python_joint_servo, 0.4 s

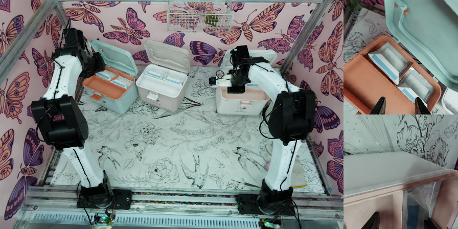R joints 12 118 102 -50 6 -79, 486 -212 127, 42 1 -91, 91 0 42, 49. L joints 12 106 101 -47 10 -12, 489 377 231, 64 -5 -77, 25 -93 27, 33. Camera -161 37 842, 56 3 -83, 4 -100 -1
right.servo_j([0.216, 2.061, 1.781, -0.870, 0.098, -1.373])
right.gripper.move(0.049)
left.servo_j([0.202, 1.852, 1.770, -0.819, 0.178, -0.208])
left.gripper.move(0.033)

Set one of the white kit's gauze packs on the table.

right.servo_j([0.219, 1.968, 1.697, -0.865, 0.117, -1.351])
right.gripper.move(0.032)
left.servo_j([0.162, 1.875, 1.845, -1.075, -0.028, -0.773])
left.gripper.move(0.043)
